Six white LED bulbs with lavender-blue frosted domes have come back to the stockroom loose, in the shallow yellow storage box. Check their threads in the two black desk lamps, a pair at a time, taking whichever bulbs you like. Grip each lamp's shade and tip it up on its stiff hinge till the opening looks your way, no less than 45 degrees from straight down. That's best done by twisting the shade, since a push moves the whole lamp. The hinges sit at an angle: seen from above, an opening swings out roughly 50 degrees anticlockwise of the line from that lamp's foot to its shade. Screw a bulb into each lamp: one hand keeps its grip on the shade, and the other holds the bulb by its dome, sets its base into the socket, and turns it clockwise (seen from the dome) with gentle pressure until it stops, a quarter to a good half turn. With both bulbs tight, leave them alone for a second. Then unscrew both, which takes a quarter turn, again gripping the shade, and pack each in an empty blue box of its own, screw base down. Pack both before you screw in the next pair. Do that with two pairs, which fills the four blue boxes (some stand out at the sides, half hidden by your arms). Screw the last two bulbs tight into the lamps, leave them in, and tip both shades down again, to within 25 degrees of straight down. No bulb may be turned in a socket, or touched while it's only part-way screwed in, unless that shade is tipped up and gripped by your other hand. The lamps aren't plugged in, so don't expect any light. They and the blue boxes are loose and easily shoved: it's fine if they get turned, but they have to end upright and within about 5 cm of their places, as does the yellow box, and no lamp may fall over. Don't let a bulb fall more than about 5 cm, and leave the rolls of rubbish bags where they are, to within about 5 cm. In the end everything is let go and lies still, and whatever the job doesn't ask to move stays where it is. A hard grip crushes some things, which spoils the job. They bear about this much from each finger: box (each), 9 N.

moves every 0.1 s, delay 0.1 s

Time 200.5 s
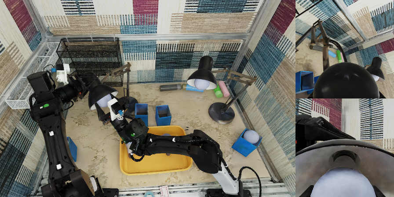C549 R457628364443455568575504566064 L447618379564516575547414478058

R499501500481484517490
R499501500481484517490
R499501500481483517490
R499501500481483518490
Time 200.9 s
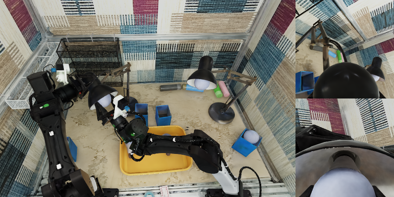C549 R457629364442455568563528572064 L447618379564516575547414478058

R499501499481483518490
R500501499481483518490 L502500499
R500501499481482519490 L502500499
R500501498479481521490 L502500499
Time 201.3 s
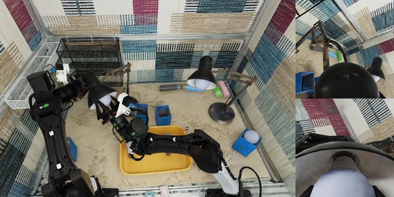C549 R456629365441455567552543574064 L446618379564516575547415478058

R500500500500500500490 L502500499
L503500499
R501500499 L503500499
L502500499
R501500499499500501523 L502500499
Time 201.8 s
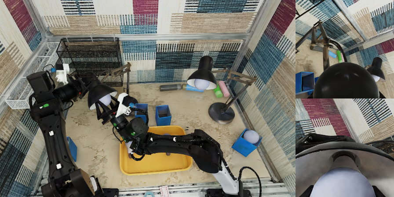C549 R456629365441455567551543574064 L446618379564516575547415478058

R501500499499500501523 L502500499
R501500499500500501515 L502500499
R500500497
R504503492
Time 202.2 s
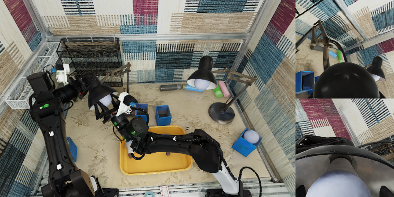C549 R457629366442455568551544573086 L447618379564516575547415478058

R507506489
R510508487
R510503486
R511496486
